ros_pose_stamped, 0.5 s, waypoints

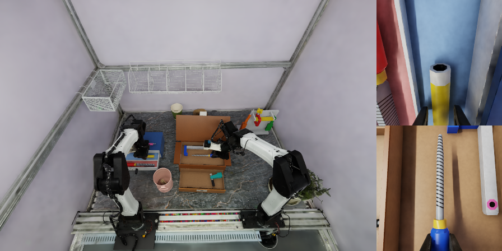R 303 -89 105, 4 53 -85, 100 -7 0, 17. L 317 306 88, 0 1 -100, 100 -2 0, 27. Camera -115 52 888, 63 0 -77, -1 -100 -1
right_pose: {position: {x: 0.3033, y: -0.0888, z: 0.1052}, orientation: {x: -0.703, y: -0.656, z: -0.201, w: 0.187}}
right_gripper: {position: 0.0175}
left_pose: {position: {x: 0.3171, y: 0.3059, z: 0.0876}, orientation: {x: -0.715, y: -0.699, z: -0.004, w: 0.002}}
left_gripper: {position: 0.0269}

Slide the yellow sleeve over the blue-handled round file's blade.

right_pose: {position: {x: 0.3033, y: -0.0888, z: 0.1053}, orientation: {x: -0.703, y: -0.656, z: -0.201, w: 0.186}}
right_gripper: {position: 0.0000}
left_pose: {position: {x: 0.3165, y: 0.3059, z: 0.0841}, orientation: {x: -0.714, y: -0.700, z: -0.007, w: 0.003}}
left_gripper: {position: 0.0259}
